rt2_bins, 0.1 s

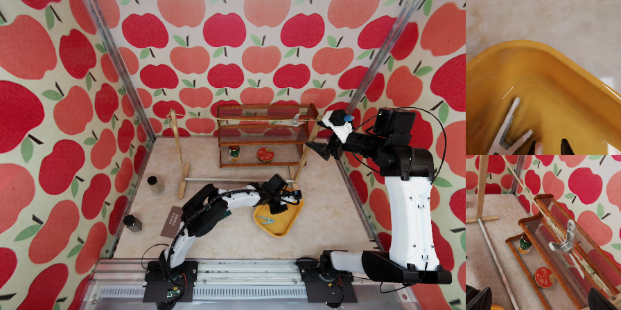R 305 -191 469, 64 70 -32, 76 -53 36, 79. L 252 -176 55, 6 -65 -75, -100 -5 -4, 16. Camera -122 69 882, 64 0 -77, 0 -100 1

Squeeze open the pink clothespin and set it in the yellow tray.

0 128 128 128 128 128 128 41 128 128 128 128 128 128 229
